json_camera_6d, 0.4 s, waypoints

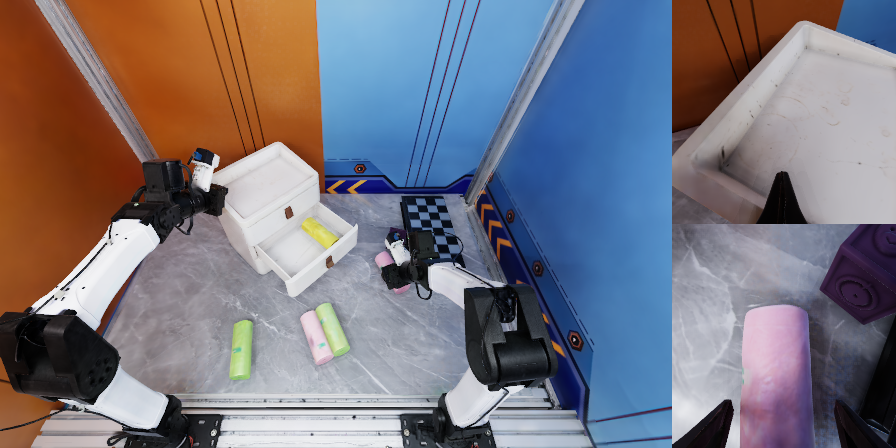R 179 145 869, -22 17 96, 91 -31 27, 74. L -293 -86 749, 28 -31 91, 94 26 -21, 0. Camera 795, -1 -65 -76
{"right": {"position": [0.179, 0.145, 0.869], "rotation": [-0.347, -0.934, 0.085, 0.911, -0.314, 0.268], "gripper": 0.074}, "left": {"position": [-0.293, -0.086, 0.749], "rotation": [0.168, -0.915, -0.366, 0.944, 0.257, -0.208], "gripper": 0.000}}

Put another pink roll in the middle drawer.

{"right": {"position": [0.175, 0.149, 0.880], "rotation": [-0.346, -0.935, 0.081, 0.910, -0.313, 0.271], "gripper": 0.074}, "left": {"position": [-0.295, -0.073, 0.760], "rotation": [0.172, -0.934, -0.314, 0.947, 0.245, -0.210], "gripper": 0.000}}
